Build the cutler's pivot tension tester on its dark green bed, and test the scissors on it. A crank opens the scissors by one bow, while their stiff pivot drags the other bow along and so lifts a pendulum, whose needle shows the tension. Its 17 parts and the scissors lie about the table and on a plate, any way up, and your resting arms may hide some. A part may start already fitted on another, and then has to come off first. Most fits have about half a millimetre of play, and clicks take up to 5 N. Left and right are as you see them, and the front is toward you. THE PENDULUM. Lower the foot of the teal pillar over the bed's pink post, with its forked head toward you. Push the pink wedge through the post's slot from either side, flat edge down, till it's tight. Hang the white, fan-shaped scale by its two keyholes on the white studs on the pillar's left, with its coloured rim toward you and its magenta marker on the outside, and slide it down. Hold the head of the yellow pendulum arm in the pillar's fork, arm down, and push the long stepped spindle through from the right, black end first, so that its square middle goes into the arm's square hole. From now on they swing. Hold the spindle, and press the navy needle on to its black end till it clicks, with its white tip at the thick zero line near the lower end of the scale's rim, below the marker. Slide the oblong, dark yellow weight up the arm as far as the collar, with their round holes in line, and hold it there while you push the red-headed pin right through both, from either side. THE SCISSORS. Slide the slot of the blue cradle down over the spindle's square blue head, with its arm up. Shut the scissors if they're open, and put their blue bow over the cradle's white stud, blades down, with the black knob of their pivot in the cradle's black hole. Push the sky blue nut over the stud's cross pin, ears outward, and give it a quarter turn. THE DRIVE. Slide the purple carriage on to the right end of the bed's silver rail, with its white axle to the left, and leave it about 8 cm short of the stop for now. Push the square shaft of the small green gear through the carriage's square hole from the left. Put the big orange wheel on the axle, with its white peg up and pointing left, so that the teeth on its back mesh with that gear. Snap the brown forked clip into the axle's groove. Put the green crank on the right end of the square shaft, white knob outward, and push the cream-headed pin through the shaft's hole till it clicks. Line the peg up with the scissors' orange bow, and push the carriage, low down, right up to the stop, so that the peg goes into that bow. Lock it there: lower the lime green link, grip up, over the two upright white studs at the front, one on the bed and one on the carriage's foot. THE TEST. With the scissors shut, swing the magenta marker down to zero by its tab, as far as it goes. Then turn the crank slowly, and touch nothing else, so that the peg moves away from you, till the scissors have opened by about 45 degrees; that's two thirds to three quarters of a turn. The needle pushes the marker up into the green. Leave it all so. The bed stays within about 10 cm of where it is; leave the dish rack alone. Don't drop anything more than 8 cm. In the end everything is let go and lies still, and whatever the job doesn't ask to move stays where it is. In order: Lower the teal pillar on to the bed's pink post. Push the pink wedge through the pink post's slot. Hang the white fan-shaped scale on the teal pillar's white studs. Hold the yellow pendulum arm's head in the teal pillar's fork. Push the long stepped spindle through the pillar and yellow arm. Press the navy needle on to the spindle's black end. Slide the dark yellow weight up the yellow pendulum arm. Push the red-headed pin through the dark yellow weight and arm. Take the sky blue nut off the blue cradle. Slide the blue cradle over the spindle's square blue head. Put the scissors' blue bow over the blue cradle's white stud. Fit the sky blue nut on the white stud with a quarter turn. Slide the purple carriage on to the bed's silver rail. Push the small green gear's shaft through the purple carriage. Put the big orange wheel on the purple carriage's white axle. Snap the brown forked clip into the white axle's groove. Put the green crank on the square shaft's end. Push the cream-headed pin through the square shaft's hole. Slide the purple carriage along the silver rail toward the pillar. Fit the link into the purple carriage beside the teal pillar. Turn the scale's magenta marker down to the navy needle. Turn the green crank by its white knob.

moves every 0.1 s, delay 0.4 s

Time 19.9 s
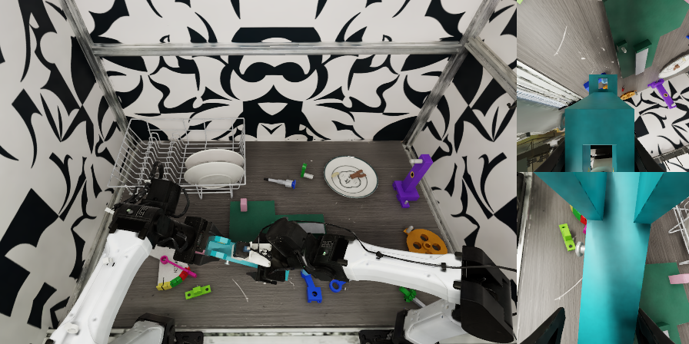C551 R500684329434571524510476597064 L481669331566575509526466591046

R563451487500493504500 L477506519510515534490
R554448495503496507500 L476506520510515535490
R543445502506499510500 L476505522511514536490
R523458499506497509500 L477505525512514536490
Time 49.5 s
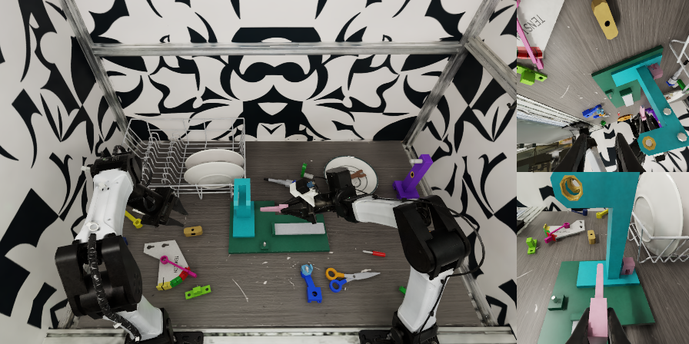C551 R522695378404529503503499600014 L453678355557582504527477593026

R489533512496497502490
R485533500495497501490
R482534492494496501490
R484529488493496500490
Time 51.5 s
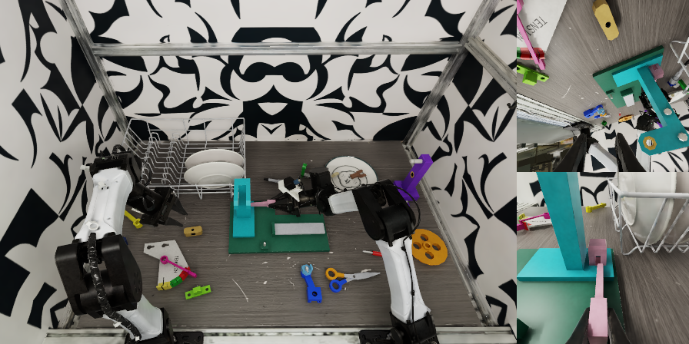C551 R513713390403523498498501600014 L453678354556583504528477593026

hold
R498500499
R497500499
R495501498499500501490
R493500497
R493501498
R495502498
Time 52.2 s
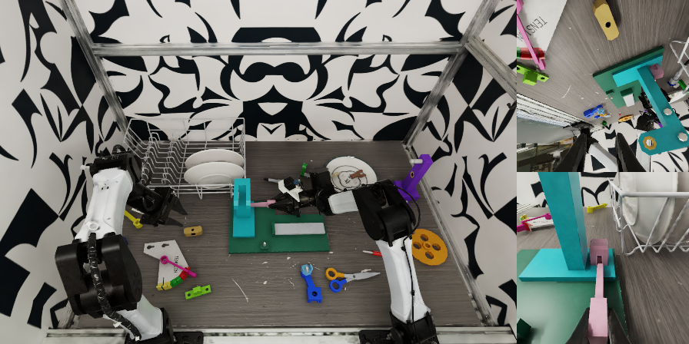C551 R513713390403523498498502600014 L453678354556583504528477593026

R497503499
R498503499
R498503499
R498503499
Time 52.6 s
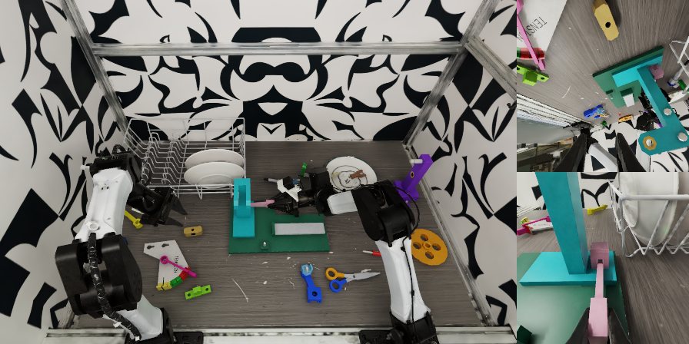C551 R512713390403522497498503600014 L453678354556583504528477593026

R499503499
R499502499
hold
hold
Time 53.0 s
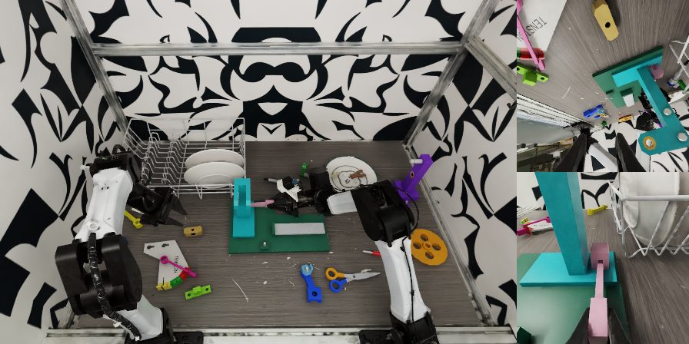C551 R512713390402522497498503600014 L453678354556583504528477593026

hold
hold
hold
R497501500
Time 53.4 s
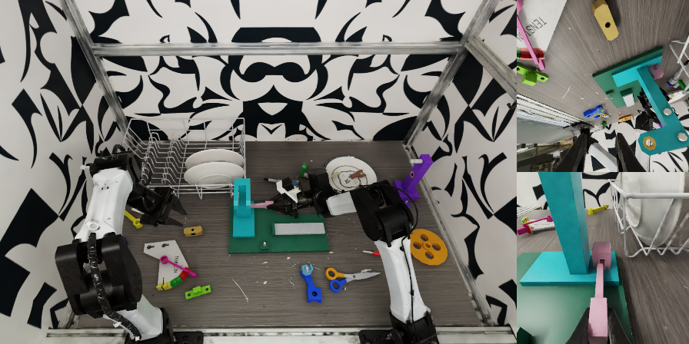C551 R512713389402522497497503600014 L453678354556583504528477593026

R494501499
R495500499
R494501500
R492501500
R491501500
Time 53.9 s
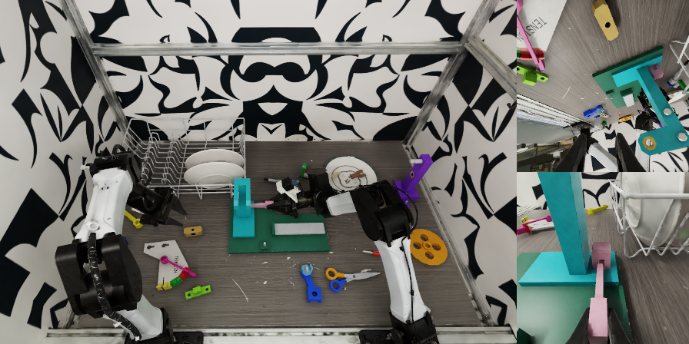C551 R511713389402522497498502600014 L453678354556583504528477593026

R500500500
R500500500500500500490
hold
hold
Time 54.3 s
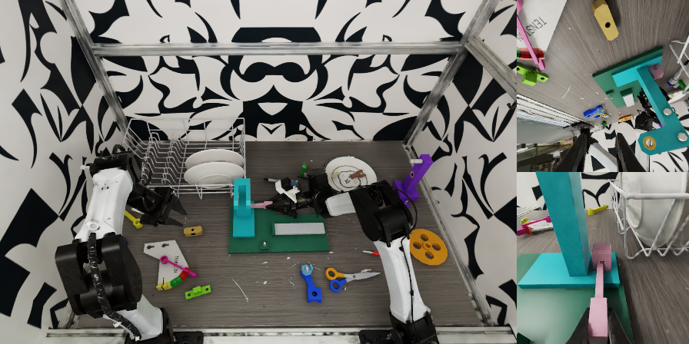C551 R511713389402522497498503600014 L453678354556583504528477593026

R502500501
R505501502
R505501502
R505501502
R504501501
R503500501
R503501501
R503500501
R503500501
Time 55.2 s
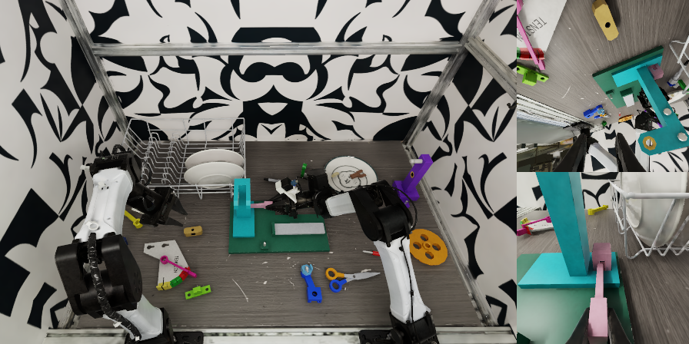C551 R511713389402522497498503600014 L453678354556583504528477593026

R503499501
R503499502
R502499502
R501499502
hold
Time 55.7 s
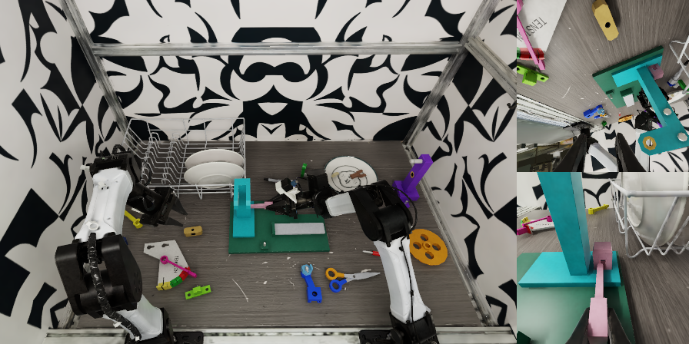C551 R511714389402522497497503600014 L453678354556583504528477593026

hold
hold
hold
hold
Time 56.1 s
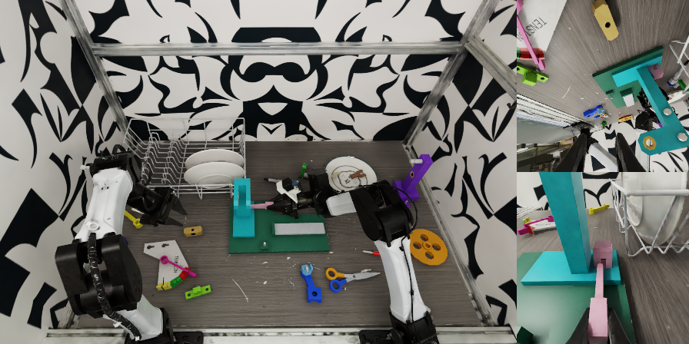C551 R512714389402522496497504600014 L453678354556583504528477593026

R496499500
R494499500
R492499500
R490499500
R489499500
R488499499
R486499498
R485499499
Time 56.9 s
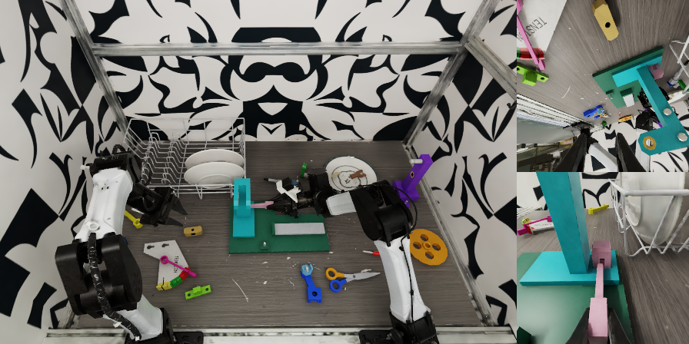C551 R512714389402522496497504600014 L453678354556583504528477593026

R486499499
R486499499
R485499498
R486499499
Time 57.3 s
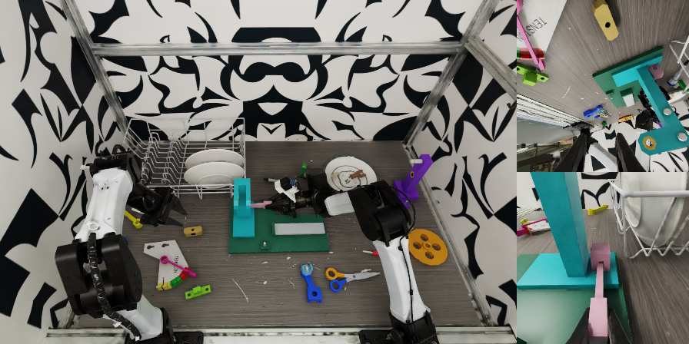C551 R510714390402522497497504600014 L453678354556583504528477593026

R486499499
R485499498
R485499498
R482499499
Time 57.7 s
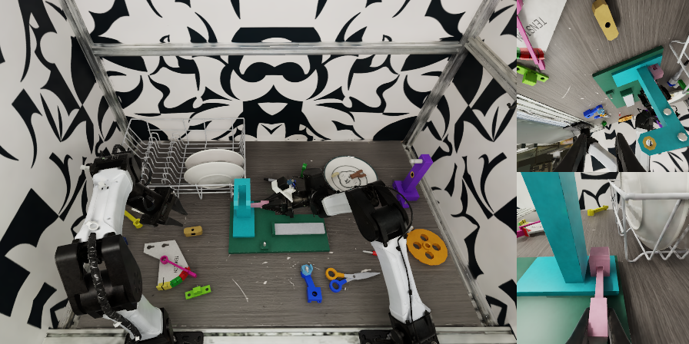C551 R507714390402522496497504600014 L453678354556583504528477593026

R500500500500500500490
hold
hold
R497500498
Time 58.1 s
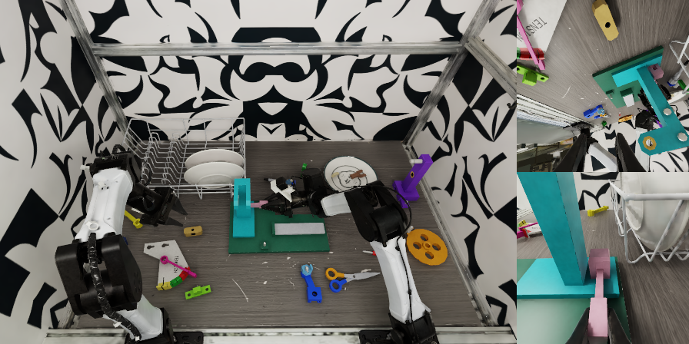C551 R507714390402521496497504600014 L453678354556583504528477593026

R500500498500501499490
R503499498501501498490
R504500498
R503500497
R503500497
R503500497499502498490
R503500497498502498490
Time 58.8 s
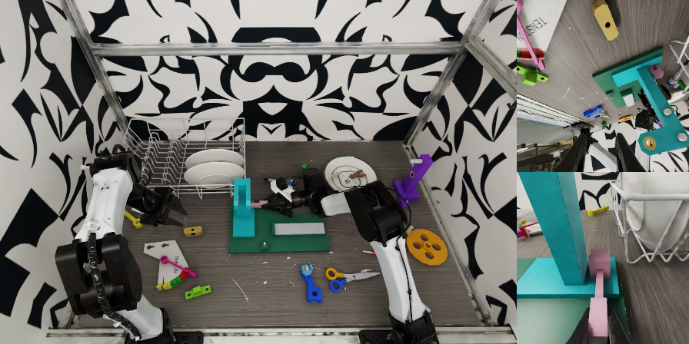C551 R507714390402521496497503600014 L453678354556583504528477593026

R503500497498502498490
R502500498
R501500498
hold
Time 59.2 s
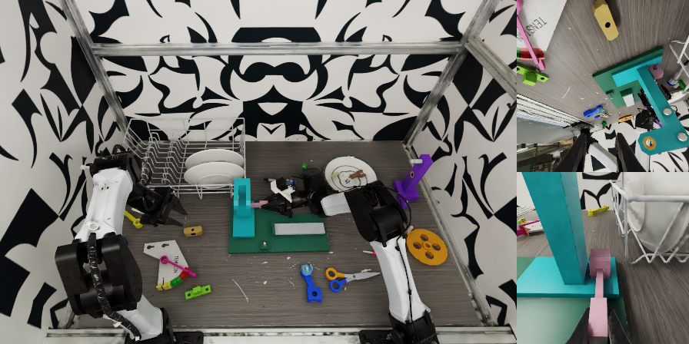C551 R507714390402522497497502600014 L453678354556583504528477593026

hold
hold
hold
R497500498
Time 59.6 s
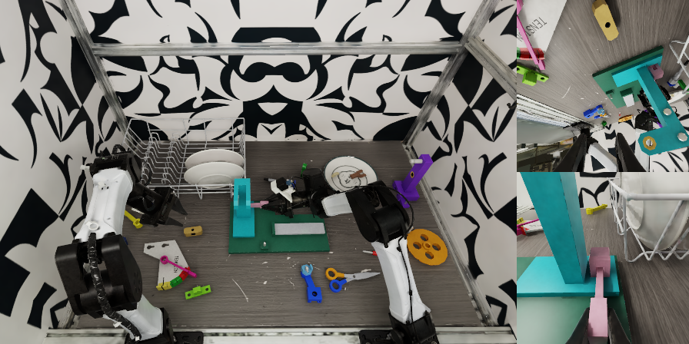C551 R508713389403523498499503600014 L453678354556583504528477593026

R494500498
R492501498
R490500499
R488500500
R485500500500500502490
R482500500
R480500500
R500500500500500500490
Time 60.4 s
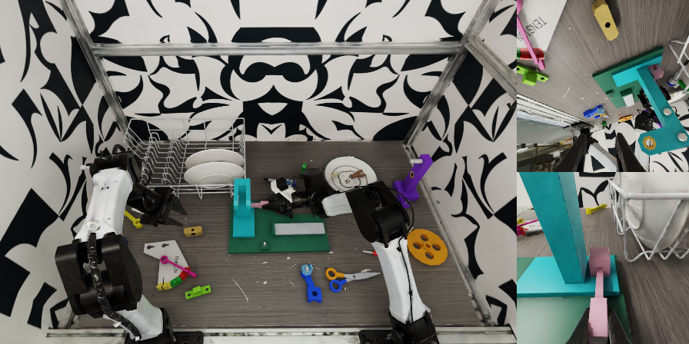C551 R508713389403523498499503600014 L453678354556583504528477593026

hold
hold
R498501498
R501501499
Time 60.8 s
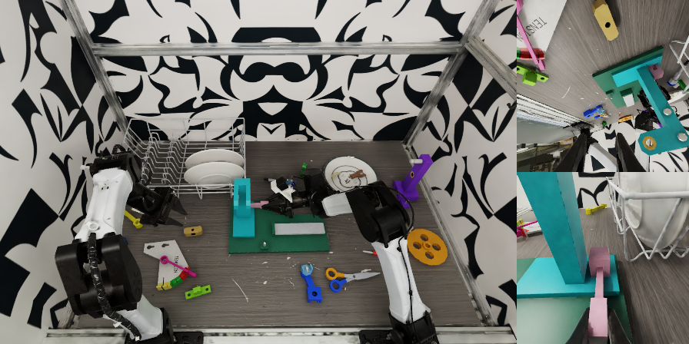C551 R508713389403523498499505600014 L453678354556583504528477593026

R504501500501499501490
R504501499
R503501499
R503500498
R503501498
R503500499
R503500499
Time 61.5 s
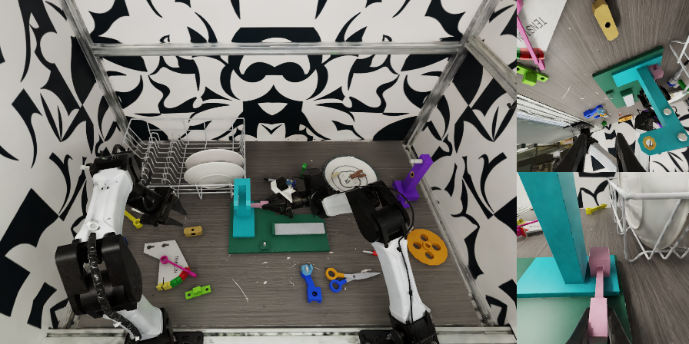C551 R508713389403523498499504600014 L453678354556583504528477593026

R502500498
R501500499
hold
hold
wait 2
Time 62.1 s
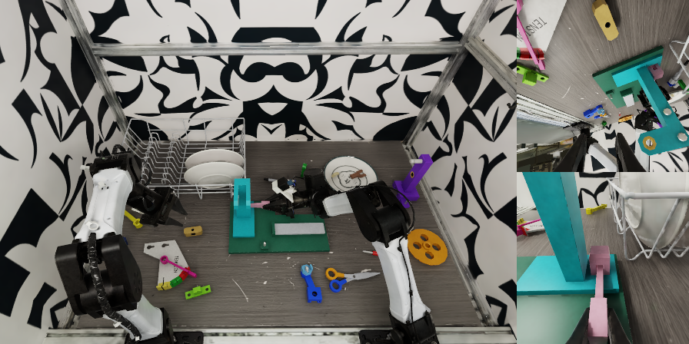C551 R509714389403523498499504600014 L453678354556583504528477593026

R496500499
R493500498
R491500498499500501490
R489500500
R487500500500500502490
R486500500
R483500500501499503490
R500500500500500500490
hold
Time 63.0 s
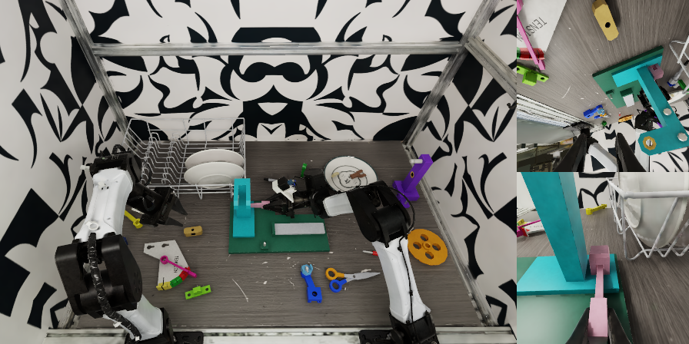C551 R509714389403523498499505600014 L453678354556583504528477593026

hold
hold
R501500499500500500490
R505500500501499500490
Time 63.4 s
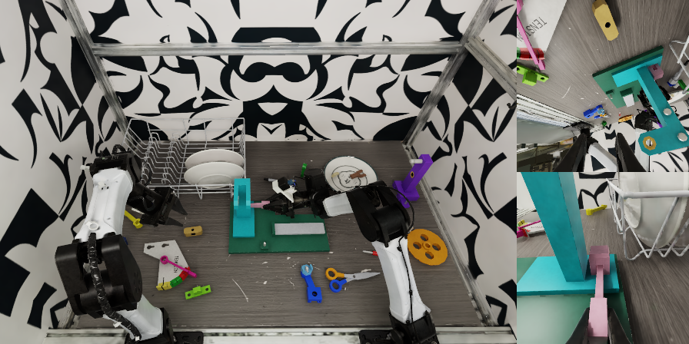C551 R509714389403522498499505600014 L453678354556583504528477593026

R505500500
R503500499
R502499499
hold
hold
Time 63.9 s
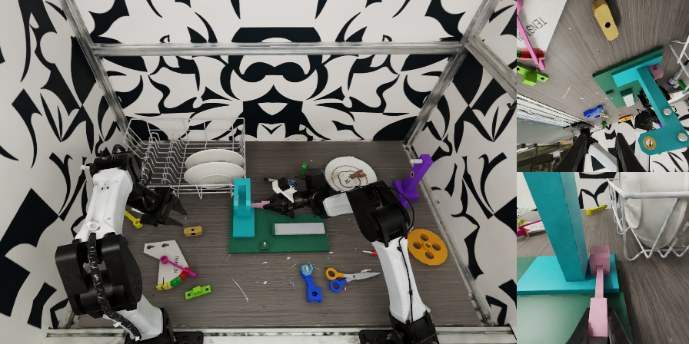C551 R509714389402522498498503600014 L453678354556583504528477593026

hold
hold
hold
R497499499
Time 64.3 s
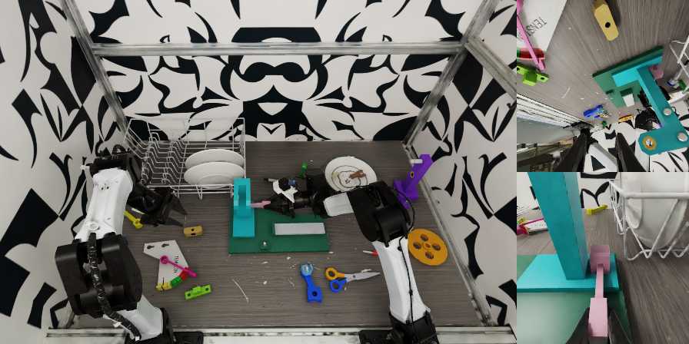C551 R509714389402522498498503600014 L453678354556583504528477593026

R494500498
R491500499
R490500500500500501490
R488500499499500502490
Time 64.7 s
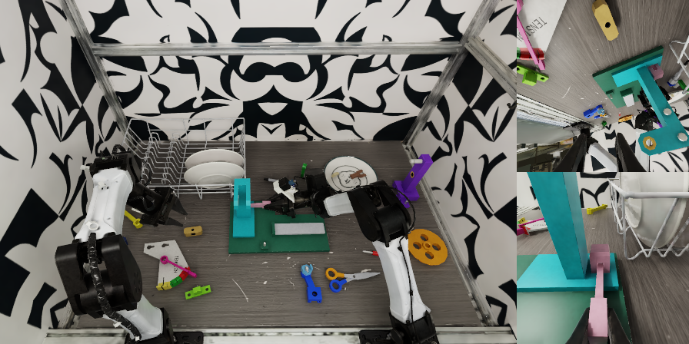C551 R509714389403522498498503600014 L453678354556583504528477593026

R488500500
R485500500
R482500500502500503490
R482500500502500503490
R500500500500500500490
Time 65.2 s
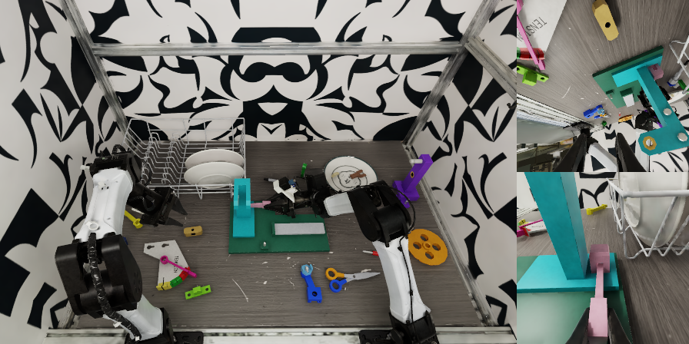C551 R509714389403522498499505600014 L453678354556583504528477593026

hold
hold
hold
hold
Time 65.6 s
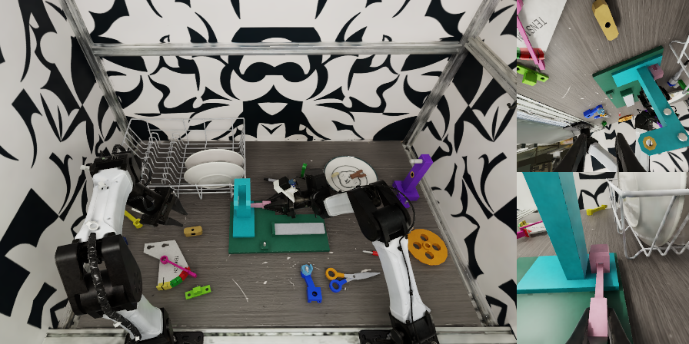C551 R509714389402522497499506600014 L453678354556583504528477593026

R496499500500500499490
R493498500502500497490
R492497500502500496490
R490498500502500497490
R487498500
R485499500
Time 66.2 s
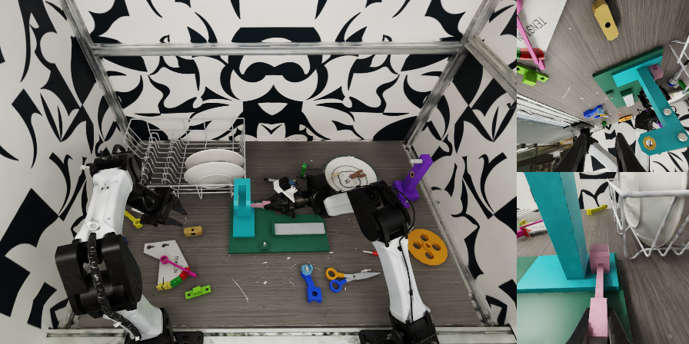C551 R509714389403522497498505600014 L453678354556583504528477593026

R482499500
R500500500500500500490
hold
hold
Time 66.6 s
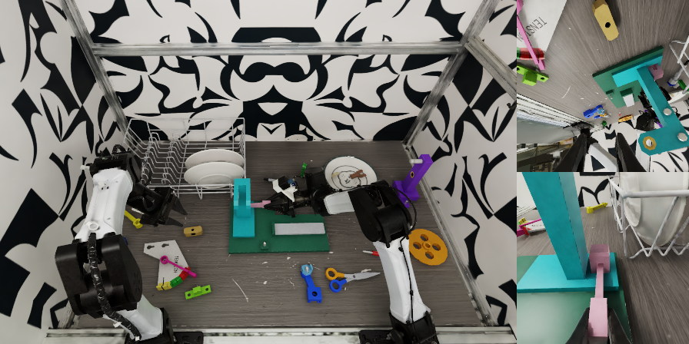C551 R509713389403524497498505600014 L453678354556583504528477593026

hold
R497499500501500500490
R496499501503500499490
R493499501
R490499501
R490499501
R487499501
R484499501
R484499501
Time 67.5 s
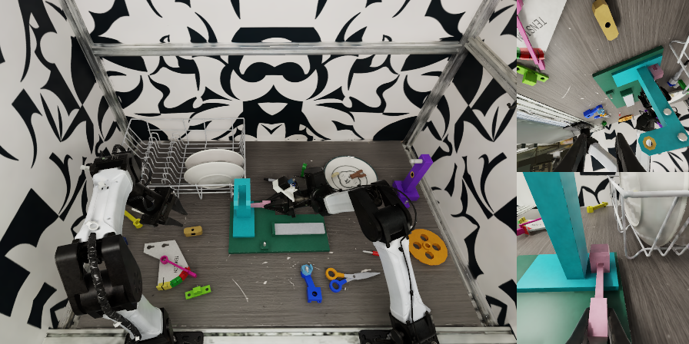C551 R509713389403524497498505600014 L453678354556583504528477593026

R481499500
R500500500500500500490
hold
hold
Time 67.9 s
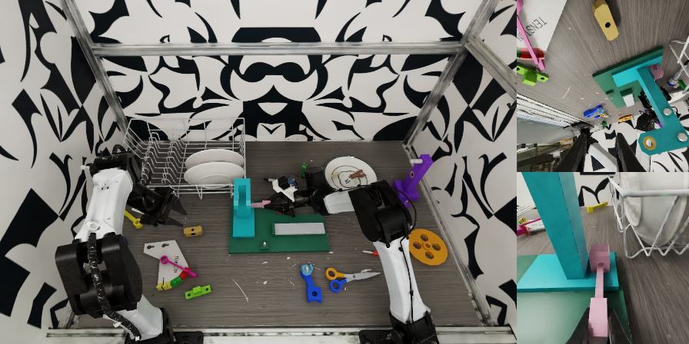C551 R509713389403525497498505600014 L453678354556583504528477593026

hold
R495494503504500501490
R491488506508500502490
R492489506508500502490
R492489506508500502490
R492489506508500502490
R492489506508500502490
R492489506508500502490
R492489506507500502490
R492489506507500502490
R493489506507500501490
R495490506506501501490
R501493506504501501490
R503493506503501502490
R502493506503501501490
R502493506503501501490
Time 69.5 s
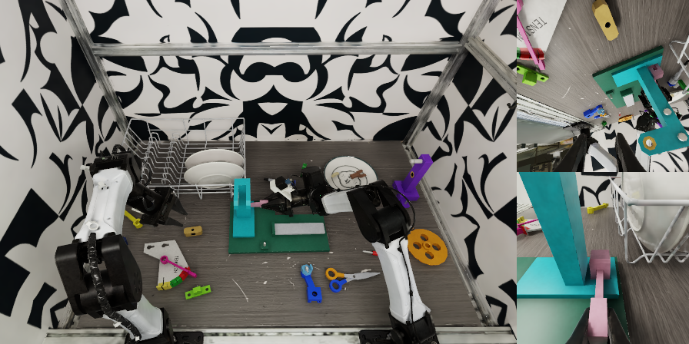C551 R507712389403525497497502600014 L453678354556583504528477593026

R502493506503501501490
R502493505
R501494504
R501494504
R501494504
R501494504
R500494504
R500494504
R499496502501501501490
R497498501500501500490
R495501499
R494503498499501500490
R493503498
R492504499
R490504499
R488504499
R486504499
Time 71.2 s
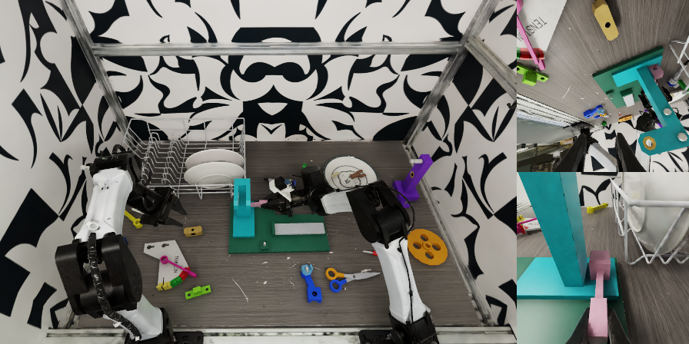C551 R507712390403525497497501600014 L453678354556583504528477593026

R484504499
R482504499
R483504500
R482504500
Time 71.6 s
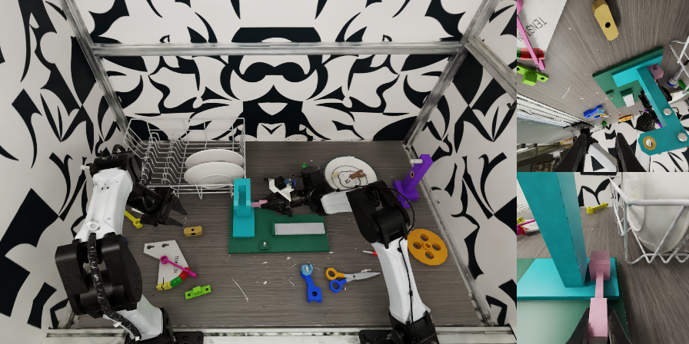C551 R506713389403525497498503600014 L453678354556583504528477593026

R479504500
R478504500
R479504500
R479504500
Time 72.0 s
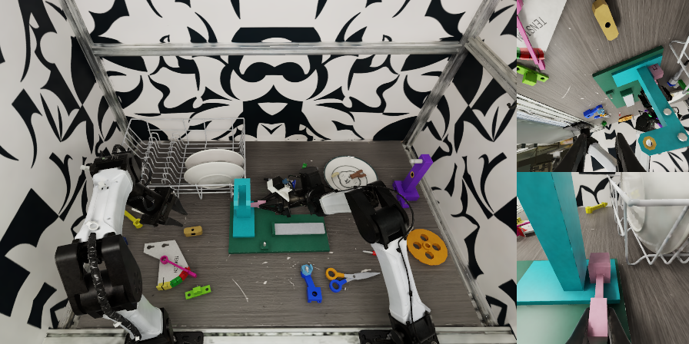C551 R505713389403525498499503600014 L453678354556583504528477593026

R479504500
R479504500
R480504500
R480504500
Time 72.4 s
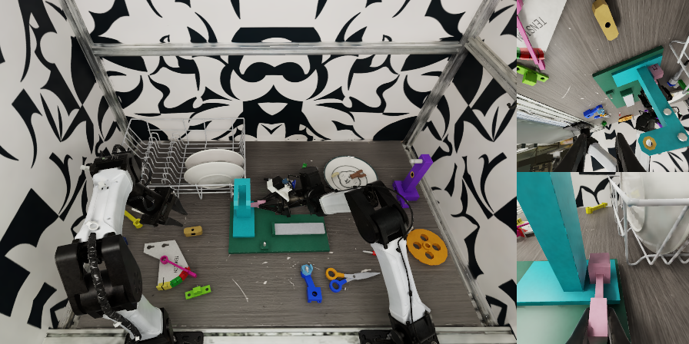C551 R505713389403525498498504600014 L453678354556583504528477593026

R479504500
R480504500
R487503500
R493502500503500500490
R498502499503500500490
R497502499503500500490
R497502499
R496502498
R496502498
R496502498
R497502498
R495502499
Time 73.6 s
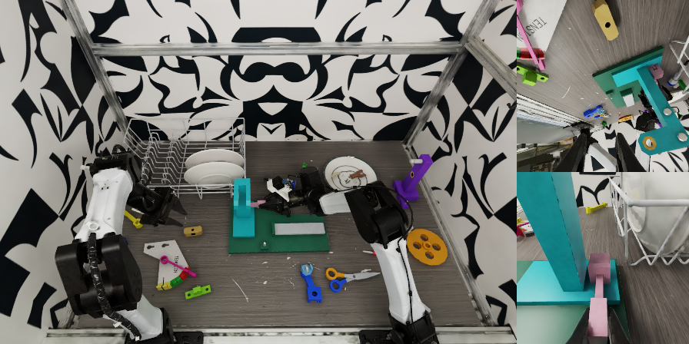C551 R505713389403525498498503600014 L453678354556583504528477593026

R494502499
R493502499
R492502499
R491502499
R490502499
R490502499
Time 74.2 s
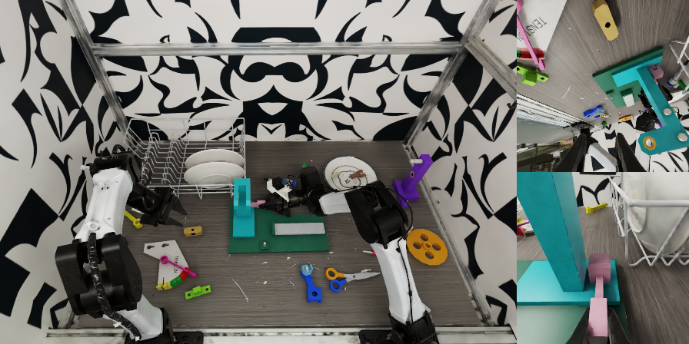C551 R505713389403525498498502600014 L453678354556583504528477593026

R489502499
R489501499
R488501499
R487502499
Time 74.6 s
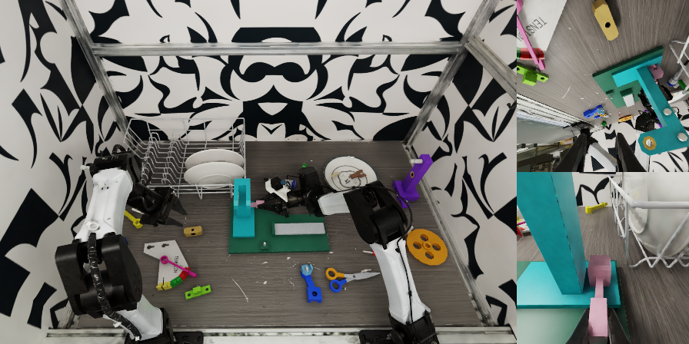C551 R504713389403526498499501600014 L453678354556583504528477593026

R487501499
R487501499
R488501499
R488501499
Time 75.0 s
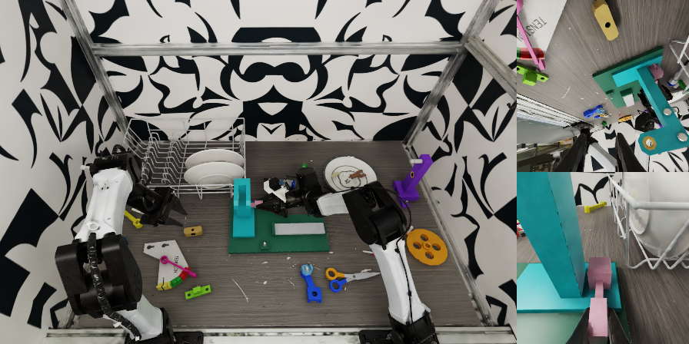C551 R503713389403526499499501600014 L453678354556583504528477593026

R488501499
R488501499
R488501499
R488501499
R488501499
R483502490500496501490
R478503481499493500490
R469504473498490501490
R460506465497487501490
R462506465497487501490
R464505466497487503490
R465505466497488503490
R465505466496488501490
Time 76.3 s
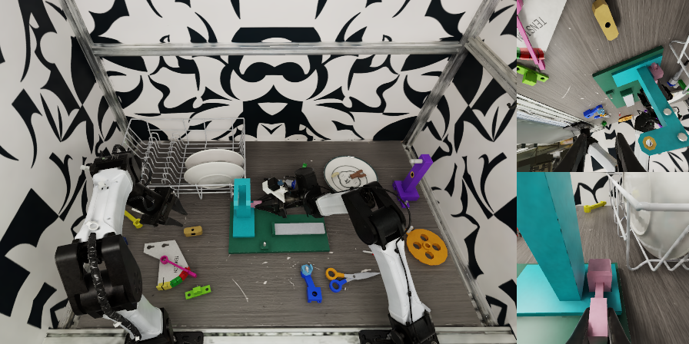C551 R502713389404527500500500600014 L453678354556583504528477593026

R465505466496488499490
R466505466496488501490
R466505466496488503490
R472504473497490502490
